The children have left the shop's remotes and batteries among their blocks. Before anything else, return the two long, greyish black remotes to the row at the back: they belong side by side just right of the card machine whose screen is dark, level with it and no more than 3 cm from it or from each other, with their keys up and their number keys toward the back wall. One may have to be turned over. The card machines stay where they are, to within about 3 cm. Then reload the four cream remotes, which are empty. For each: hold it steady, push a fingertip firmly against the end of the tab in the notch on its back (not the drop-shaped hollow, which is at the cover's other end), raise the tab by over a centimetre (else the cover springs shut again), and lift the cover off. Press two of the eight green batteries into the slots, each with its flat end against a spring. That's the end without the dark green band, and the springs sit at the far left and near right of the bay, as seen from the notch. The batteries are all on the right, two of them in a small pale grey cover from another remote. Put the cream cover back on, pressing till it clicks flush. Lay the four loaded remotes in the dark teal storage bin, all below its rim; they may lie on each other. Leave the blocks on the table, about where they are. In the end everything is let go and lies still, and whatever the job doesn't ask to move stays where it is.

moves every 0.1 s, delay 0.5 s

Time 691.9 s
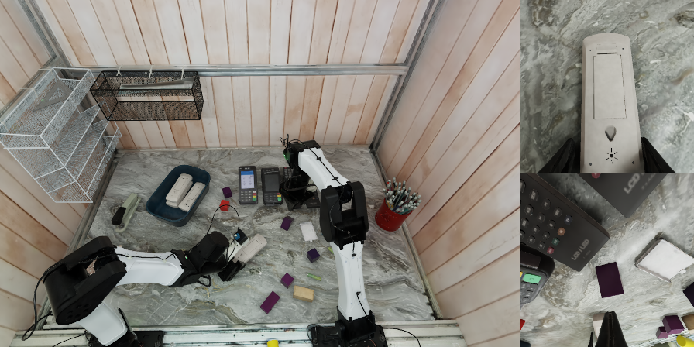C550 R524707381486597481567495426000 L481721347553573543564500423060

R472498483504505503500 L500500498
R477497487504505503500
R482498492504504503500
R485499495504503503500
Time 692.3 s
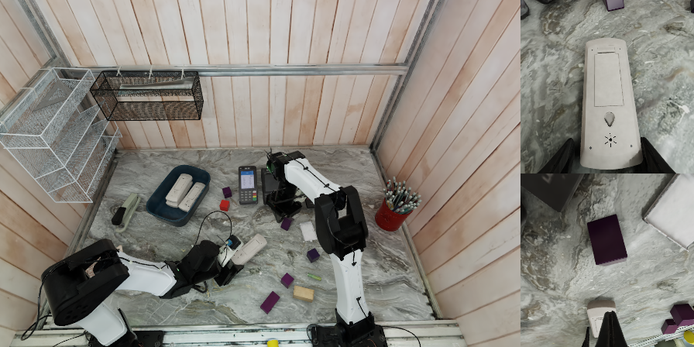C550 R514708371487598482567495426000 L480721345559564549563500423060

R488500497504502502500
R490500497504502502500
R490498498504502502500
R491498498503501502500
